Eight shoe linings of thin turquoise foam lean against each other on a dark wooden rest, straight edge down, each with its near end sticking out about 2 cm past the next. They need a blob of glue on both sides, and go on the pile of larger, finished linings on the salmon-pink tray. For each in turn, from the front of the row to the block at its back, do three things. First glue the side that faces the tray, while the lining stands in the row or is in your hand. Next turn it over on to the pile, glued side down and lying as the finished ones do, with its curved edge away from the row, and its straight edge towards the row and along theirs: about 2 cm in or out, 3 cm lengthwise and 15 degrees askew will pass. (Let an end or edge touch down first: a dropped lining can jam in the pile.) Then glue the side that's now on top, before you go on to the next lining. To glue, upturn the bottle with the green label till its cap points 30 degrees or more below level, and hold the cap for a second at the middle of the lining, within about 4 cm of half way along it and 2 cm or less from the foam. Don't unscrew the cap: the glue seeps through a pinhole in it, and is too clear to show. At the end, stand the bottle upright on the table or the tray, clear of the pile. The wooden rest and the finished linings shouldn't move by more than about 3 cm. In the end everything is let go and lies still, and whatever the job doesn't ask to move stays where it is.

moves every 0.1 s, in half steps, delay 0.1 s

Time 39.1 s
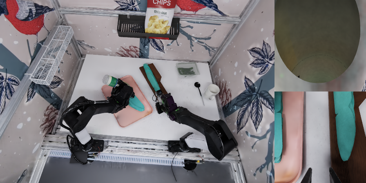C560 R543728361471574561591501541024 L470705387468523592443573462063

R536486534501488556500 L503546488478510527490
R509494522504484542500 L501542490481508523490
R495496514506482532500 L503538490485508521490
R482488509511482521500 L504534492487506517490
R480480509513484515500 L502532492489504515490
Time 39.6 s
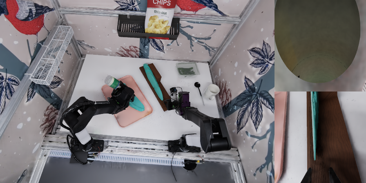C560 R555732366458569558590527533024 L471709386471528592433562460063

R478476509513486511500 L502526494491504511490
R482478507513486509500 L502522496494502508490
R484480507510488507500 L502520496494502506490
R486482507510488505500 L502520496496500506490
R488484505508490506500 L502520496496500506490
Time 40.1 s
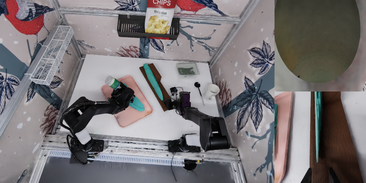C560 R554730366453566559588530536024 L471710385471529591430559459063

R492488502506494504500 L500518496496500506490
R494492502 L500510498
R496496500
hold
hold
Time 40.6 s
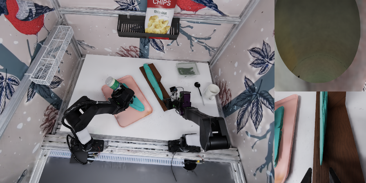C560 R553729367450563559586530540024 L471713385471530591429556458063

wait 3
L498496500
L498496500
L498496500
L498496500
R504500502500500500492 L498496500
R502500502500500500492 L500496500
R502500500498500500495
hold
hold
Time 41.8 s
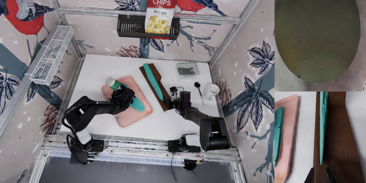C560 R553729367450563559586530540017 L471713385470530591429556458063

hold
hold
hold
R500498504
R498496504
